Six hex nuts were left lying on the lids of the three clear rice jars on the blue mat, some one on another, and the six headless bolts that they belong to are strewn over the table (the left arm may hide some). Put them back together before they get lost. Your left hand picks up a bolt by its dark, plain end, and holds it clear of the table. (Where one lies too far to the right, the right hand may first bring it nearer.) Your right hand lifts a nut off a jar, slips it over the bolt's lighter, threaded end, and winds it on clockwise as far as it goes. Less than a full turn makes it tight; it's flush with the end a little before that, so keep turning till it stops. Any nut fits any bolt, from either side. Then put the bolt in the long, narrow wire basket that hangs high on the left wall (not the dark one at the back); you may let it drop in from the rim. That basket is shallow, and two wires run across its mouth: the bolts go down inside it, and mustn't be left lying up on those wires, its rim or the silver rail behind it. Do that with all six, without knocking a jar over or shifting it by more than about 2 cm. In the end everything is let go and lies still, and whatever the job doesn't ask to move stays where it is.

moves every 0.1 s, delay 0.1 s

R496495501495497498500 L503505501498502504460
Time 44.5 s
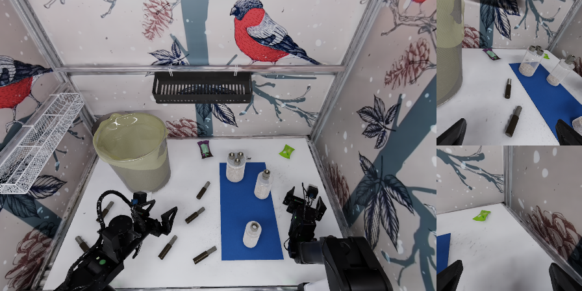C548 R588692361541517589591500458095 L457676339548528583587473459095

R491490501490495496500 L506510502495504508460
R480476503478487491500 L513522504490509519472
R470467506467481487500 L520529507486514527493
R459468505454473484500 L526537507481521534500
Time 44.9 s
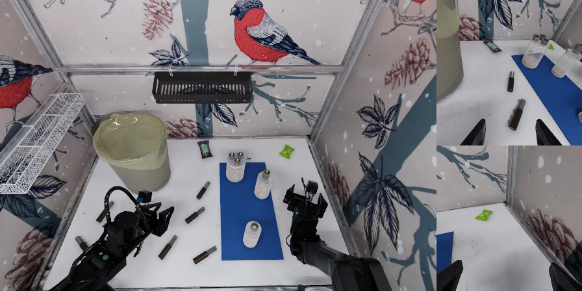C548 R584680363536522591593492465095 L459682341546543578589482458050

R454482499442468481500 L530545505478527538500
R451495492432463480500 L528548501477530537500
R448490486430459480500 L525546498477531534500
R445492488430456483460 L518536494481526526500
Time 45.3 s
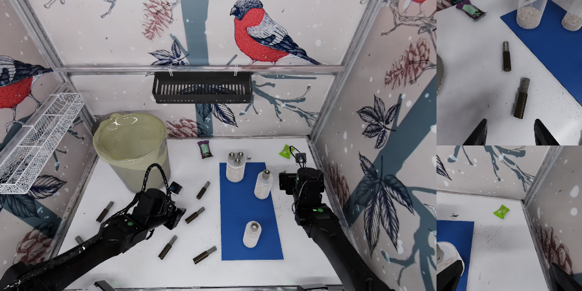C548 R572666370518553583596471497095 L469697346540575552579500439050

R444497489431454486460 L512528491485521519500
R445519496434456490474 L505516488490514511500
R449538499437459493494 L502508489494509506500
R461546492448468496500 L502503492496505503500
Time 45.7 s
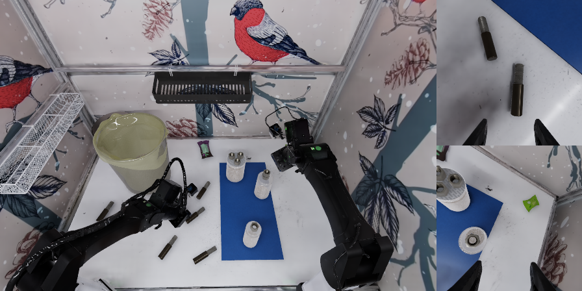C548 R556662383500587550583472548051 L471704345535586538569504427050

R474540480459477498500 L503500495497504501500
R488520470473486500500 L504499496498503500500
R493503473485491501500 L504499497499503500500
R496501475490494501500 L503500498
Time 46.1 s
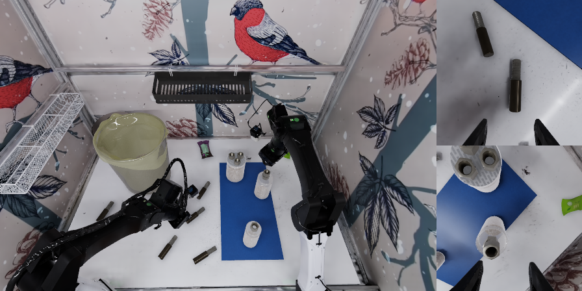C548 R550672382495597522573489567051 L471704344535587536567504426050

R496500482493496501500 L502500498
R496499487495497501500
R496498488496497501500
R497498492498498501500
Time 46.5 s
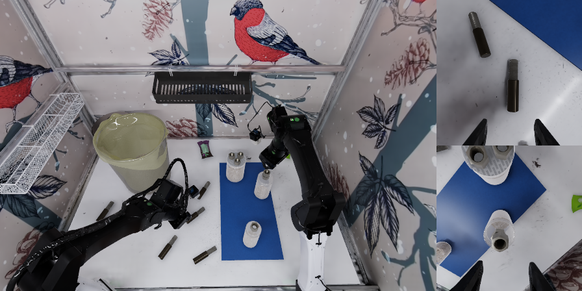C548 R550673378494598517572492569051 L471704344535587535566503425050

R497497495
R498497498
R499497499
R500496499
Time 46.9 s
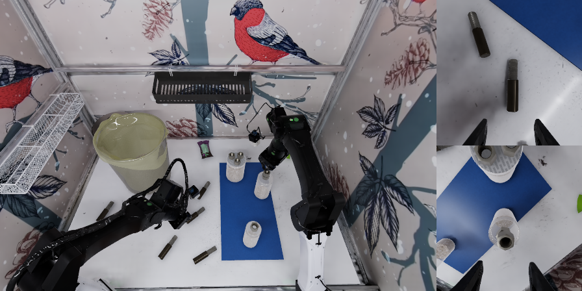C548 R549673378493599515571494570051 L471704344535587535566503425050

R501496499
R501497500
hold
hold
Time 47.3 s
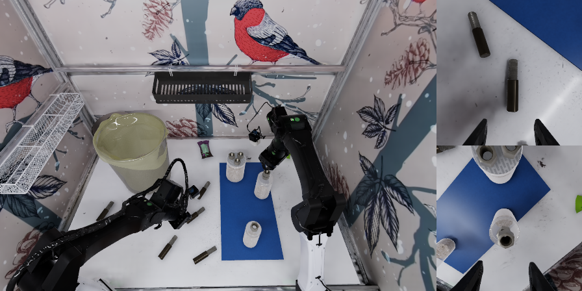C548 R549671377493598517571493570051 L471704344535587535566503425050

R501502500
R501502500
R501502500
R501502500
R501502500
R501502500
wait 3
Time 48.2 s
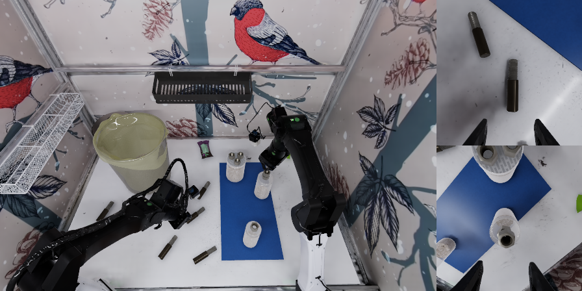C548 R549672377493598516571493570051 L471704344535587535566503425050

R500504501499501499500 L500504501499500500500
R500508502498503500500 L501507502498500501500
R500516503495505500500 L503516503496500503500
R500525504492508499500 L504521505494500504500
R500533505490508499500 L505525505493501504500
R500538505489507499500 L505527505493501505500
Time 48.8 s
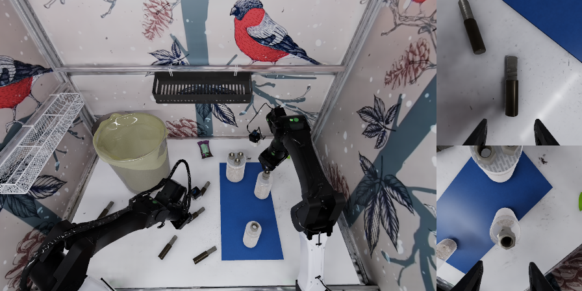C548 R549675377494599513573496568051 L472710345531591529566501425050

R500534504490505498500 L504526504494501504500
R501531502491504498500 L504524503494501504500
R501526502492503498500 L504520502495501503500
R501522501493502499500 L504518503496501503500
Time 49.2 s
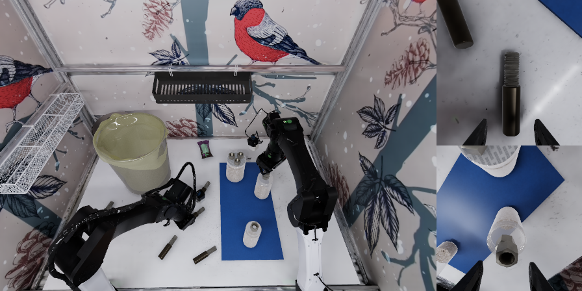C548 R549683378495600506575500566051 L473719346526594522565499424050

R501517500495502499500 L503513502497501502500
R501513500496502499500 L502510501
R501511500497502499500 L501505501
R501509501497502499500 L501502501
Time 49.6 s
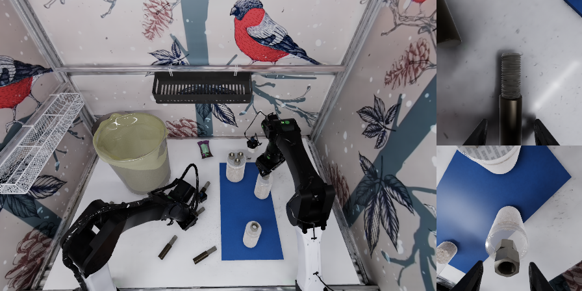C548 R549685378496600503575501566051 L474723346525595519565498424050

R501509501497502499500
R501509501498502499500
R501508501
R501505501
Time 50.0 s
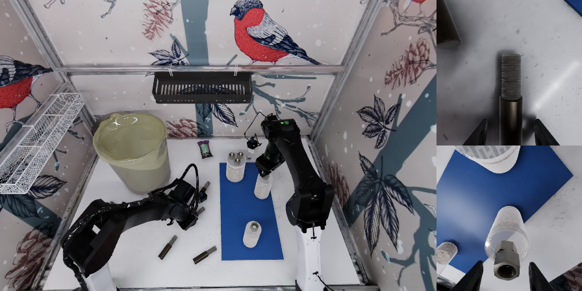C548 R549686378496600502576502565051 L474723346525595519565498424050

R501504501
R501504501
hold
hold
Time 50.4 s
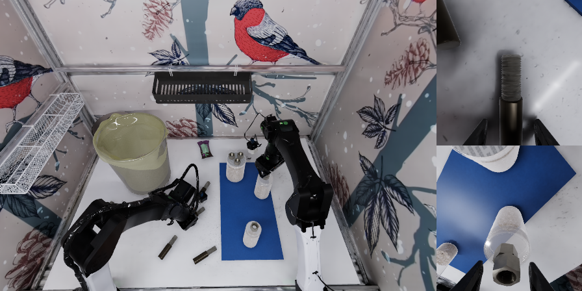C548 R549687378496600501577502564051 L474723346525595519565498424050

hold
R501499500500500500460 L500500499499500500460
R500499500500500500460 L500500499499500500460
R500499500500500500468 L499500499499500500471
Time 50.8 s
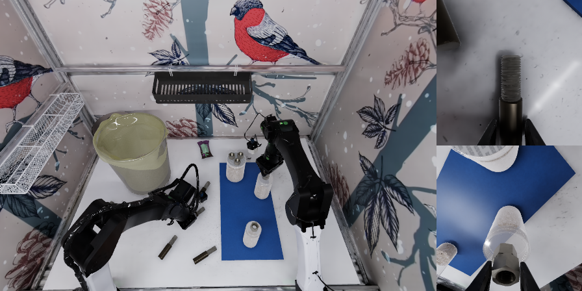C548 R549687378497600501577502564026 L474723346525595519565498424021

R499499500500499500475 L499500499499500500480
R500499500500500500475 L499500499499500500480
R500499500500500500475 L499500499499500500480
R500492500502500501490 L499496499500500500490
R500486501504500501490 L499491499501500499490
R495472498510496503490 L499479499504502497490
R490459494517493504490 L498466500507504495490
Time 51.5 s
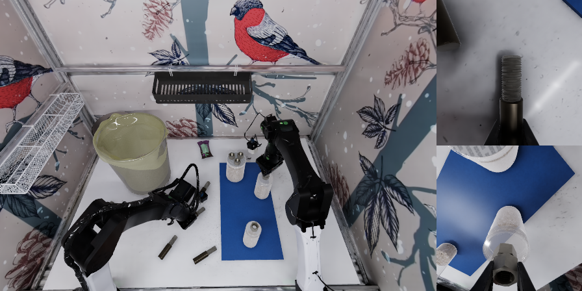C548 R549687378496600502577502564026 L474723346525595518564498423021

R478451484525483507490 L495447500512511493490
R464446478533474509490 L492433502516518491490
R447452475540463511490 L485428503519528491490
R437461476544455512490 L480430502521536493490
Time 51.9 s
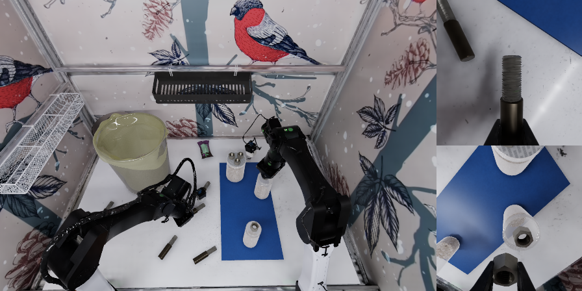C548 R543677367490598519563491577026 L473706346535590525553503415021

R432468479546451512490 L480431500524542496490
R430468482548450512490 L483427499528546496490
R429464483551450512490 L486422499534548496490
R428461480553451512490 L486421497537548496490
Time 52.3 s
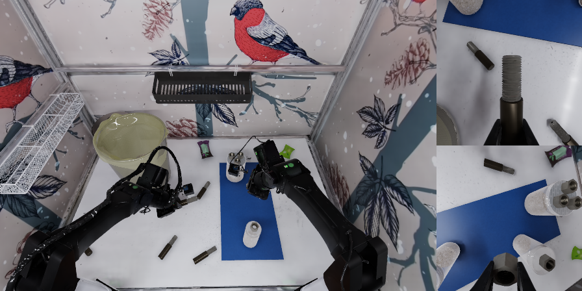C548 R524675354467585541523465591026 L465688348548583527518521404021

R428457476555452513490 L488428495536543497490
R428454474556453514490 L491436494534539497490
R429452472558455515490 L496451493528530497490
R430450470559457516490 L499461493522523497490
